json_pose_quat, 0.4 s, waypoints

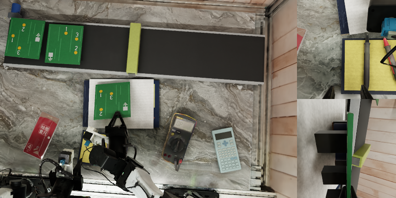R 287 -21 88, 90 12 -41, 40 8 91, 3. L 119 111 95, 64 -4 -77, -7 -100 -1, 32. Camera 252 -144 981, 11 2 -99, 7 -100 -1
{"right": {"position": [0.287, -0.021, 0.088], "rotation": [0.363, 0.543, 0.641, 0.404], "gripper": 0.003}, "left": {"position": [0.119, 0.111, 0.095], "rotation": [0.009, 0.939, -0.036, 0.341], "gripper": 0.032}}

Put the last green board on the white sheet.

{"right": {"position": [0.273, -0.026, 0.050], "rotation": [0.365, 0.541, 0.638, 0.408], "gripper": 0.015}, "left": {"position": [0.119, 0.112, 0.095], "rotation": [0.006, 0.939, -0.037, 0.343], "gripper": 0.034}}
